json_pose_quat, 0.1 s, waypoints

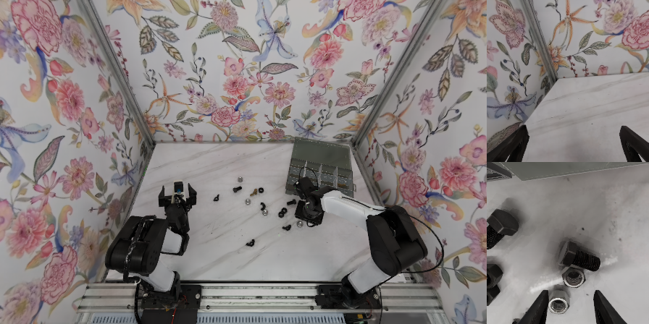R 283 -203 38, 19 -8 -98, -39 -92 0, 45. L 361 329 143, 96 29 -5, 27 -94 -23, 95. Camera -126 57 890, 64 0 -77, 0 -100 0
{"right": {"position": [0.283, -0.203, 0.038], "rotation": [0.019, 0.975, -0.196, 0.104], "gripper": 0.045}, "left": {"position": [0.361, 0.329, 0.143], "rotation": [0.178, -0.723, -0.024, -0.667], "gripper": 0.095}}

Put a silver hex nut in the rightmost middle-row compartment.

{"right": {"position": [0.287, -0.207, 0.020], "rotation": [0.025, 0.976, -0.192, 0.097], "gripper": 0.046}, "left": {"position": [0.362, 0.329, 0.144]}}
